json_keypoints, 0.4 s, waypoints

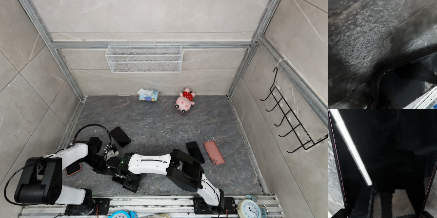R 109 81 25, -1 -1 -100, 94 -33 -1, 70. L 151 213 22, -20 -50 -84, -25 -80 54, 12. Camera -117 -57 888, 64 -1 -77, -1 -100 0
{"right": {"points": [110.6, 83.2, 144.5, 66.6, 96.3, 24.9, 151.2, 66.5, 24.2]}, "left": {"points": [175.7, 273.3, 122.7, 147.2, 200.2, 30.5, 155.2, 225.9, 13.2]}}

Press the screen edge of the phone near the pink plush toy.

{"right": {"points": [108.1, 79.5, 129.4, 64.1, 87.5, 9.5, 148.0, 58.6, 9.6]}, "left": {"points": [183.7, 274.1, 122.7, 156.8, 200.6, 30.4, 165.2, 225.8, 13.3]}}
